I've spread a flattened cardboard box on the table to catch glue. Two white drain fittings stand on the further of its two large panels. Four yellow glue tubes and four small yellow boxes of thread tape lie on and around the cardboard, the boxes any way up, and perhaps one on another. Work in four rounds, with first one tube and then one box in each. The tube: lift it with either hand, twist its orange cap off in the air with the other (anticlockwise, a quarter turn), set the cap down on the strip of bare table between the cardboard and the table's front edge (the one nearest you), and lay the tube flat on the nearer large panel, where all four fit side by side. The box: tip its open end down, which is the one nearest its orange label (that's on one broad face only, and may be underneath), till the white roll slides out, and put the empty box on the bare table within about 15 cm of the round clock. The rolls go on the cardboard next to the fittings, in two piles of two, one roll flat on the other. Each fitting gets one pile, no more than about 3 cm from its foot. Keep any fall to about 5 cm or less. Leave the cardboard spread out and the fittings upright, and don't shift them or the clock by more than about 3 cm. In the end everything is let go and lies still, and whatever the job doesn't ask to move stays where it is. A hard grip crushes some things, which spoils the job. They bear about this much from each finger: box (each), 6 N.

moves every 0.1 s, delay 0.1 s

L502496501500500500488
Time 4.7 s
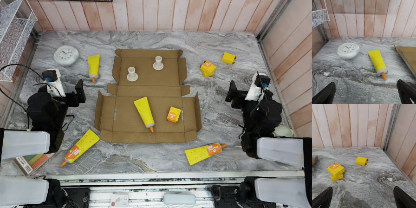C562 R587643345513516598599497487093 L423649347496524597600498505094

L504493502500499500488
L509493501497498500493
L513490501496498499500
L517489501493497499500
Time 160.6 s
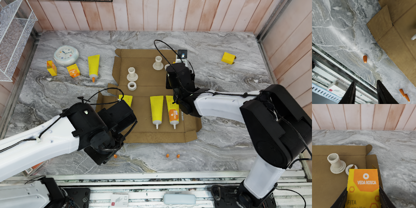C562 R524655366508546589600497493042 L469657283501600500565499576033

R485513487503522502500
R492514489503520502500
R496514491503518502500
R500513493502516502500
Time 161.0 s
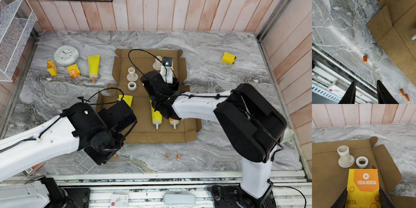C562 R516660362518545587598497481042 L469657283501600500565499576033

R502512495502513502500
R503511496501511502500
R504511496499509502500
R504509497498508502500
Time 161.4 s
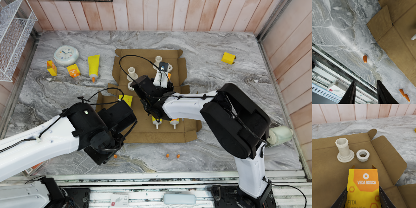C562 R514665361526546585596498472042 L469657283501600500565499576033

R504508497497506502500
R505508497496505502500
R505510497495504502500
R504511498492503503500
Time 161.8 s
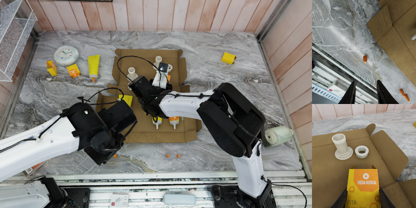C562 R514667360528550582595498469042 L469657283501600500565499576033

R504513498490503504500
R505511498490503504500
R505510498490502503500
R506509499493502503500
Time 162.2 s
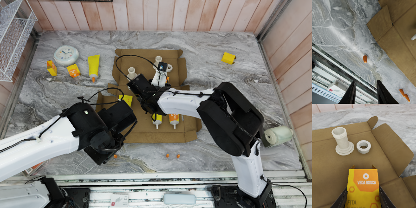C562 R512668360526556579595499469042 L469657283501600500565499576033

R505508500496502502500
R505506500498503502500
R505505501499503502500
R505504501499503502500
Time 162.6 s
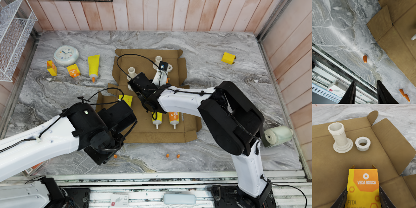C562 R513669360526559576595499469042 L469657283501600500565499576033

R505503502
R505502501
R504502501
R503501501
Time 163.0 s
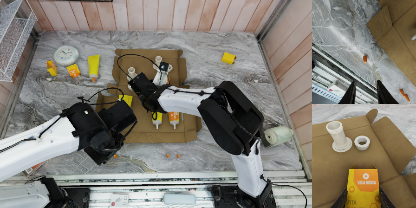C562 R513670359526560576595500468042 L469657283501600500565499576033

hold
hold
hold
hold
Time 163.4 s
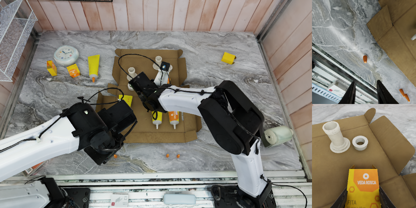C562 R514670360526560575594501467042 L469657283501600500565499576033

R499498500496499501500
R499495500491499503500
R500497500486500504500
R502500498483500505500
R503503495481499504500
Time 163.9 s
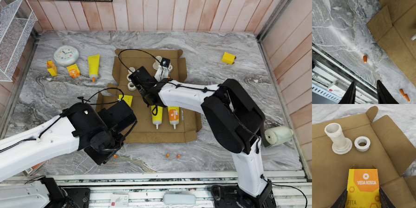C562 R513667362523568570594503466042 L469657283501600500565499576033

R504507491480499503500
R503508490479498503500
R502507490479498504500
R503505491479498504500
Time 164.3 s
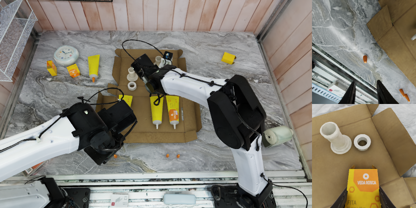C562 R513667362519580558594503466042 L469657283501600500565499576033

R503504491479498504500
R503503490479498504500
R503504489479498503500
R502501485484498502500
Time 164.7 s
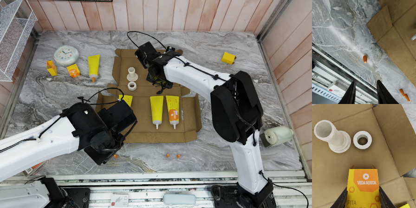C562 R513666363513589544594503465042 L469657283501600500565499576033

R502497481489497501500
R501495476493498500500
R498491475496498500500
R496487475497498500500
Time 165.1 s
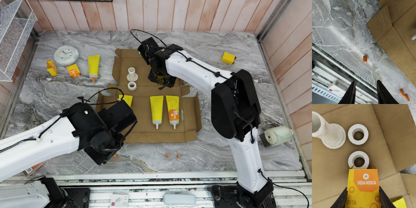C562 R514667360513592536594501465042 L469657283501600500565499576033

R495481475
R495470481
R497463484502499502500
R499463488
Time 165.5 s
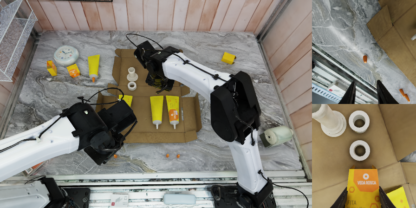C562 R512666356513593534594500466042 L469657283501600500565499576033

R499464492502499502500
R499472494
R499481494501499501500
R500488493
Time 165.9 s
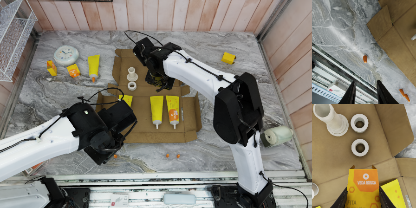C562 R512661355513593534594500466042 L469657283501600500565499576033

R499490494500499500500
R499489494
R499489494
R498489495
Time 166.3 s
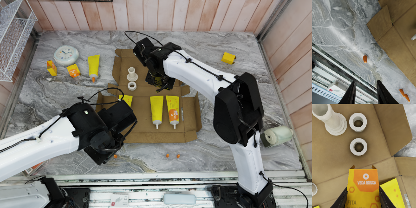C562 R512661355513593534594499465042 L469657283501600500565499576033

R498489496
R498489496
R498489496
R498489498
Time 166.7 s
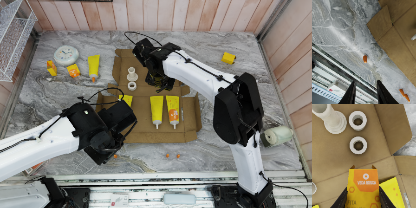C562 R512661354513593533594499466042 L469657283501600500565499576033

R499490499
R500492500
R500496501
hold
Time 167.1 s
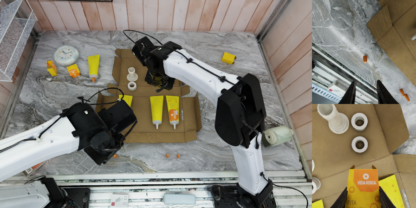C562 R512658353512593535594500466042 L469657283501600500565499576033

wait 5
R501502500
R501502500
R501502500
R501502500
R500503500500498500500 L501501503502501499521
R499503501501496500500 L502502507504502497521
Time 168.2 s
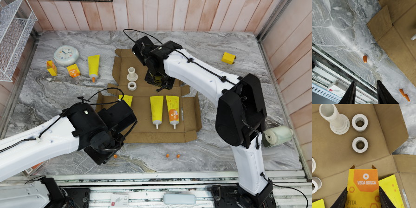C562 R512658353512593535594500466042 L469657283501600500565499576038

R498502500503490499500 L503500515508503494511
R497500500504485499500 L504499522512505491500
R494495500507480499500 L505497528515508488500
R490489503509476501500 L507495533518510485500
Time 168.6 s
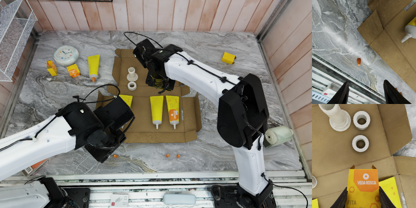C562 R512660353510592537597498476042 L470657288508599508566489574053

R487486504510473501500 L509494536519511483500
R485487504511471502500 L513493538520513481500
R484489504511470502500 L516491538521514479500
R484490504511470503500 L518489539521515478500
